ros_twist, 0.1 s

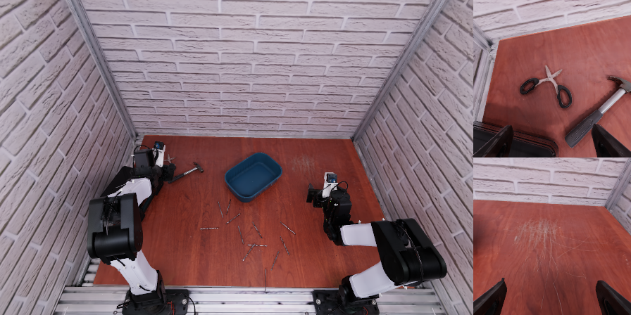R 389 -298 93, 93 -9 -35, -7 -99 9, 89. L 474 366 104, 77 3 -64, -8 -99 -15, 79. Camera -106 74 887, 63 -2 -78, 0 -100 3

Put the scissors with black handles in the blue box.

right_twist: {linear: {x: 0.000, y: 0.000, z: 0.000}, angular: {x: 0.00, y: 0.00, z: 0.00}}
right_gripper: {position: 0.089}
left_twist: {linear: {x: 0.097, y: 0.021, z: -0.009}, angular: {x: 0.01, y: 0.28, z: -0.20}}
left_gripper: {position: 0.079}
